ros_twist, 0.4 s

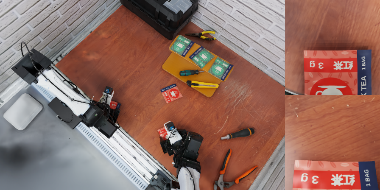R 183 -145 14, 24 61 -75, 93 -37 0, 77. L 79 152 45, 40 18 -90, 37 -93 -2, 88. Camera 32 -116 957, 22 20 -96, 66 -75 0

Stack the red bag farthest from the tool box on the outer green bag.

right_twist: {linear: {x: 0.004, y: 0.003, z: 0.049}, angular: {x: 0.01, y: -0.01, z: -0.02}}
right_gripper: {position: 0.072}
left_twist: {linear: {x: 0.000, y: 0.000, z: 0.000}, angular: {x: 0.00, y: 0.00, z: 0.00}}
left_gripper: {position: 0.089}
